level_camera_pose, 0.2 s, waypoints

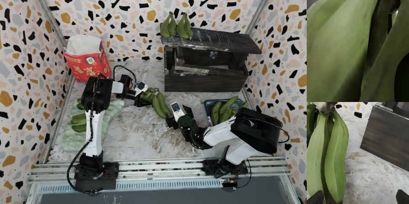R 118 757 456, -26 32 91, 90 -27 35, 92. L -15 803 561, 97 22 -13, -12 -6 -99, 60. Camera 851, 0 83 56, 100 0 0
R530689364474532591590473535092 L496701390597522487488494401060

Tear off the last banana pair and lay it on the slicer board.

R517690362457527586581471550092 L496701390597522487488494401054
